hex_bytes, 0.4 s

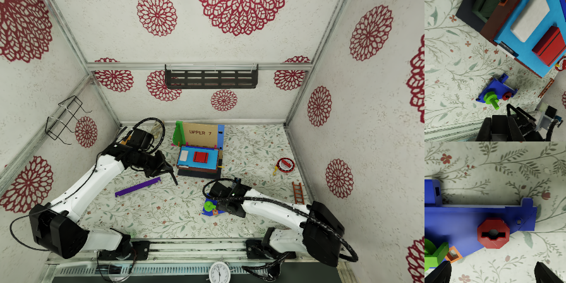R 81 803 289, 3 96 28, 96 5 -27, 76. L -190 664 401, 54 82 21, 71 -57 42, 13. Camera 879, 0 77 64, 100 0 0

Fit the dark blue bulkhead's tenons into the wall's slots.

80180E92F8018017FB2D1800800800800800800FFF
